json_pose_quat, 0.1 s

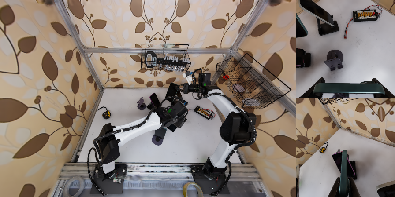R 488 -142 263, 43 83 -36, 67 -56 -48, 11. L 272 -118 209, 47 -45 -76, -69 -72 1, 71. Camera -58 64 798, 64 1 -77, 1 -100 0
{"right": {"position": [0.488, -0.142, 0.263], "rotation": [0.413, -0.792, -0.223, -0.389], "gripper": 0.011}, "left": {"position": [0.272, -0.118, 0.209], "rotation": [0.132, 0.870, -0.350, 0.320], "gripper": 0.071}}

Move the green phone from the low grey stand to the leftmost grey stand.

{"right": {"position": [0.493, -0.146, 0.273], "rotation": [0.414, -0.787, -0.222, -0.399], "gripper": 0.000}, "left": {"position": [0.273, -0.114, 0.202], "rotation": [0.113, 0.877, -0.344, 0.316], "gripper": 0.056}}
